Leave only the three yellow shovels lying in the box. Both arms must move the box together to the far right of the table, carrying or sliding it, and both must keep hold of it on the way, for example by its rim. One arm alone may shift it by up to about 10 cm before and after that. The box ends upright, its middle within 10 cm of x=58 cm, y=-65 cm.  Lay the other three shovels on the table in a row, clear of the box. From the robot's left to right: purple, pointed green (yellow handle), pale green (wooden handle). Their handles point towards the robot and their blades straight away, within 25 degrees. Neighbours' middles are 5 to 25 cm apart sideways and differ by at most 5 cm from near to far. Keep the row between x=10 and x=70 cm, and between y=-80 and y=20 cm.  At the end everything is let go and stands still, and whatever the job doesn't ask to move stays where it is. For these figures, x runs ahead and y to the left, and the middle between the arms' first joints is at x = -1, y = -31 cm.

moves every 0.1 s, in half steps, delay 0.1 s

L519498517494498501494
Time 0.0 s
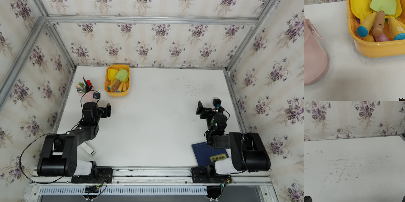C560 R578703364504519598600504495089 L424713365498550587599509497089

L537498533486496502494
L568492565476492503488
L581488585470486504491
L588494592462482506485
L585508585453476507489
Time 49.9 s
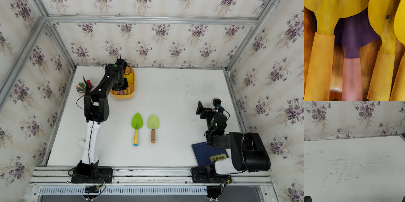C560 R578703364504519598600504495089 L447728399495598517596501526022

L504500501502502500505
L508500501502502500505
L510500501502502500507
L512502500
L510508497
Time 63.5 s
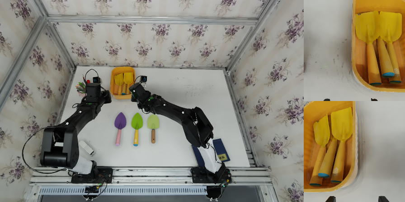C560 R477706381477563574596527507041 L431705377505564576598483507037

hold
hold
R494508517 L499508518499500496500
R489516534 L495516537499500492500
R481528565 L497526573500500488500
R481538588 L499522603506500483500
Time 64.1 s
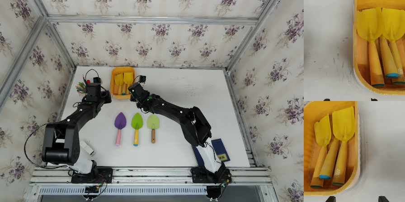C560 R474707384476563574596528507041 L430709380506566574598482508037

R486544599500500498495 L503518617509500480500
R492548596499500496495 L505520617511500480500
R493544576 L510518598510500484500
R492540558497496494500 L518516580508500489500
R494534541497496494500 L519512562507500491500
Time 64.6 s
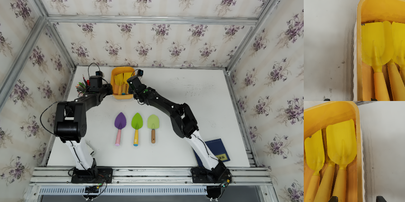C560 R470717402476562575595530506037 L430719399512566575596474507037

R495530537497496494500 L518508554507500493500
R503522524 L516500538505500495500
R508514513 L514494524505500495500
R513508504497500494495 L512486514505500495495
R509500505499500496495 L512484512505500495495
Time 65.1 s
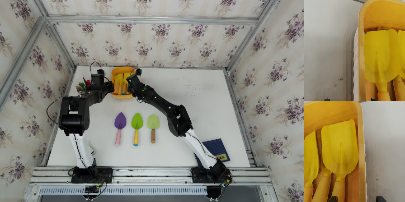C560 R468722407476564573596529507036 L430723406513564575596473507037

R507498507502500498491 L514486512503500495491
R507500505502500498491 L514488510503500495491
R507502505502500498491 L509490509502500498491
R507502505500500498491 L509496505500500498491
R507502505500500498491 L506500501500500500491
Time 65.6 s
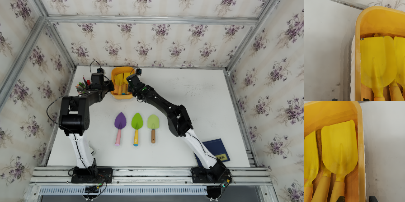C560 R468721407476564573596528507020 L431721408513562577596471507021

R505502503500500500491 L504504497498500500491
R502502500500500500493 L501506496498500500493
R498500498500500500495 L497506496498500500494
R498500498500500500495 L497506496498500500495
R498500498500500500495 L495506497498498500495
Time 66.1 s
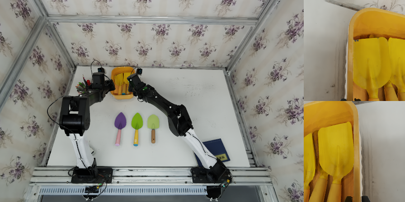C560 R469722408477564573596527507008 L432720408515562577595470506007

R498500498500500500495 L497506496498498500495
R498500498500500500506 L497506496498500500495
L497506496498500500506
L497506496
L500506498
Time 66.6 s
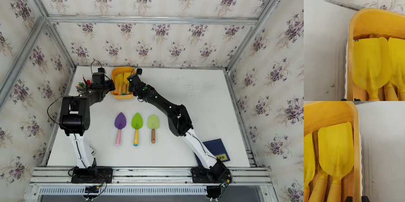C560 R469722408477564573596527507008 L432720408515562577595471506007

L500506498
L500506498
L500506498
L500506498
L500506498
L500506498
L500504498
L500504498
L500504498
L500504498
L500504498
L500504498
L500504498
L500504498
L500504498
L500504498
L500504498
L500504498
L500504498
L500504498
L500504498
hold
R519500495 L520504497
R539500490500504502500 L540502496498502500500
R574500481500506500500 L572502493498506500500
R602500479498508498500 L600502491498508500500
R620498476498508498500 L618502491498508498500
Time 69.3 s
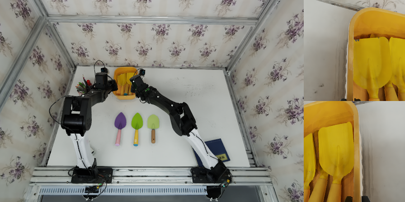C560 R476722406479563575596528504008 L439720408516562577596471502007

R628498477498508498500 L624502492498508498500
R632496479499508496500 L628500491498508498500
R632496477499508494500 L628502491497508496500
R634494474499506494500 L630500489497508496500
R633494472499508492500 L629500487495508497500
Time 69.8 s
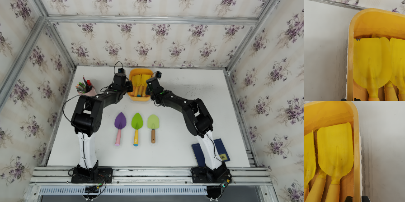C560 R501722402486564576596527495008 L464720407522562576596473495006

R635494470499508492500 L631500485495508497500
R635494468499508490500 L631502485495508497500
R634494464499508490500 L631502483495508497500
R634492464499506490500 L631502481495508497500
R632492462499506490500 L630502479495508497500
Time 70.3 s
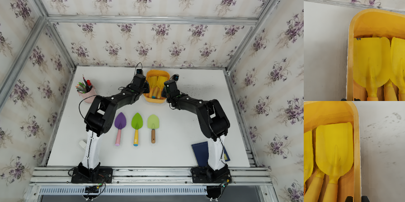C560 R527722398495564576596523487007 L491720405527561574596474486006

R632492460499506490500 L628504479493508495500
R629492459499506490500 L628504477493510497500
R629492457499506490500 L628504475493510497500
R627494455499506490500 L627506473493508497500
R627492455499506490500 L625506473493508497500
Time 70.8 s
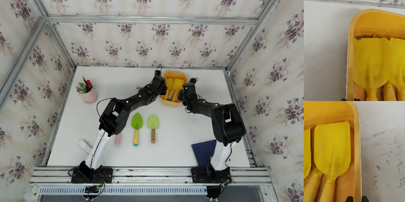C560 R554722392505565576596519478006 L518720403534561572594474478006

R621492456499506492500 L622506474493508497500
R615494457499504494506 L615508473492508497500
R595494462499502496500 L596510476492506499500
R578494466499500496500 L577510476492504499500
R543492474 L542510482492500499500
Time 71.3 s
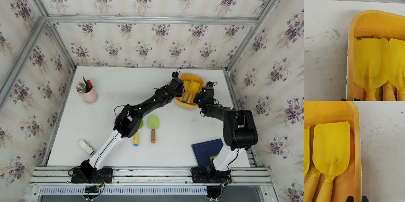C560 R577721387512566574594516470006 L542720400540560569592473471006

R517494479 L516510486492500499500
R503492481 L502510488492498501528
R501494482 L500510488492498499528
R501494482 L503502492494500499517
R499492482 L510476499501500494500
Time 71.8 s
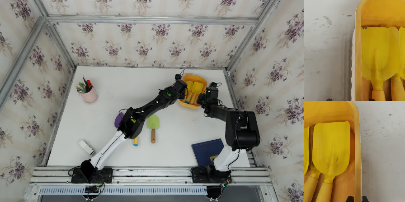C560 R581721386513566574594515470005 L545725398538564566592474472033

R500494486 L508476501
R499494492 L509474505505500493500
R498494498 L503458493505500493500
R498494500 L497442480505500495500
R508494513 L481412456505500495500
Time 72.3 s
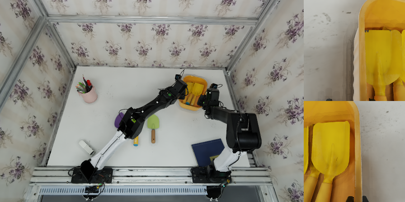C560 R582721383513566574595513471005 L545725397539565565592473473034

R520498523 L471380440505502495500
R534500539 L464352435509500493500
R550502553504506501500 L457336440513498490500
R549502559504504501500 L464352451515498490500
R543504556 L468380460515496490500
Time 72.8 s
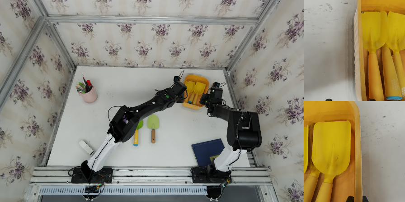C560 R586722387511567574595514472005 L539711382539568562592473471034

R526504541 L479420481513496492500
R513504530 L485452492509496495500
R505504519502500498530 L494464499508496497500
R503504520504502497530 L494464501508496497500
R503506520502502498517 L494462503508496497500
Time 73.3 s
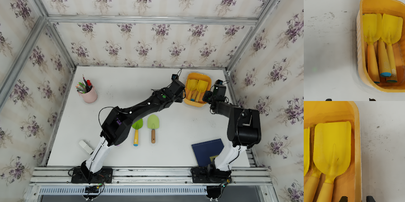C560 R590721390511566574595515472026 L536703379540566563592472471034

R503506520 L492462503508496497500
R504504516 L494464503507496495500
R503500510 L494466503507498495500
R501480494 L498476500505498495500
R497462480 L500490502
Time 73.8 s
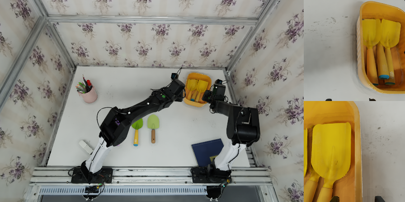C560 R590723392511567574595515472034 L535699379540564566592472472034

R493432453
R489402427 L500510500
R484392405 L500510500
R481400396 L502508500
R481440400490500501500 L502506500
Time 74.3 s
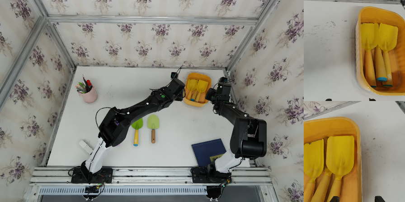C560 R590705385513561578595516472034 L535698379540562567592471472034

R485470409484500502500 L502506500
R488506433482500503500 L502506500
R491524453482500503500 L502506500
R493530465486500502500 L502506500
R494524471488500502500 L500506500
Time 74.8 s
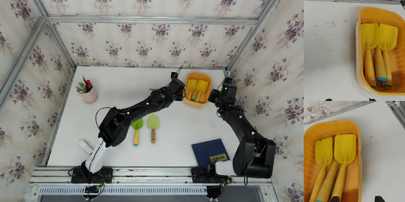C560 R588696375512562577595515473034 L535698379540562567591471472034

R492518475492500501500 L500506500
R493514477492500501500 L500506500
R495510481 L502506500
R498502488 L500506500
R499498496 L500506500
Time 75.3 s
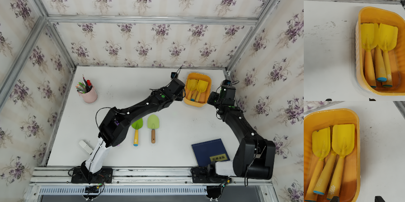C560 R587698372512566575595514472034 L535698379540562567591471472034

L500504500
L502504500
L502504500
L500504500
L500504500
L502504500
L500504500
L500504500
L500504500
L500504500
L500504500
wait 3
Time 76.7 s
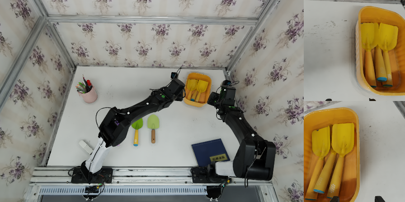C560 R587698372512566574595515472034 L536698379540562567591471472034

hold
hold
hold
hold
hold
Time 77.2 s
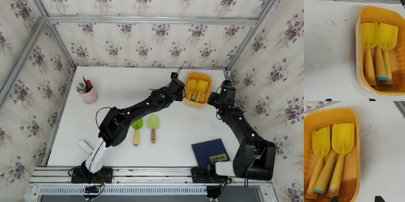C560 R587698372512566574595515472034 L536698379540562567591471472034

hold
hold
hold
hold
hold
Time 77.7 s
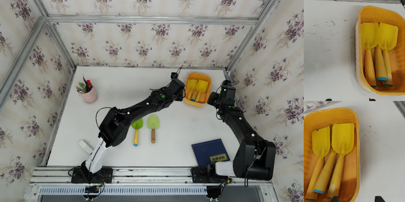C560 R587698372512566574595515472034 L536698379540562567591471472034

hold
hold
hold
hold
hold
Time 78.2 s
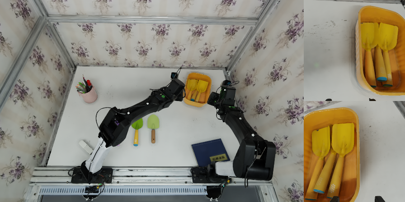C560 R587698372512566574595515472034 L536698379540563567591471472034

done
